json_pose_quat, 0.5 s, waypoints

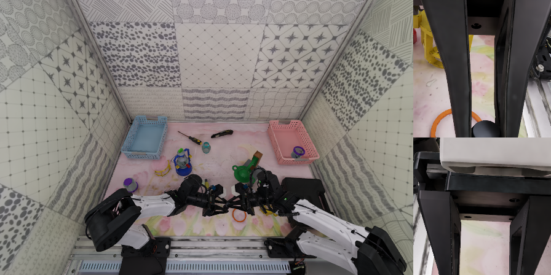R 136 -44 146, -5 91 -42, 99 -2 -16, 13. L 134 -24 119, -12 -93 -33, -98 6 20, 39. Camera -112 59 886, 63 0 -77, 1 -100 1
{"right": {"position": [0.136, -0.044, 0.146], "rotation": [0.421, -0.631, -0.558, -0.335], "gripper": 0.013}, "left": {"position": [0.134, -0.024, 0.119], "rotation": [0.472, 0.599, -0.555, 0.333], "gripper": 0.039}}

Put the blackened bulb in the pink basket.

{"right": {"position": [0.134, -0.053, 0.149], "rotation": [0.427, -0.631, -0.559, -0.329], "gripper": 0.007}, "left": {"position": [0.134, 0.022, 0.127], "rotation": [0.479, 0.609, -0.553, 0.305], "gripper": 0.040}}
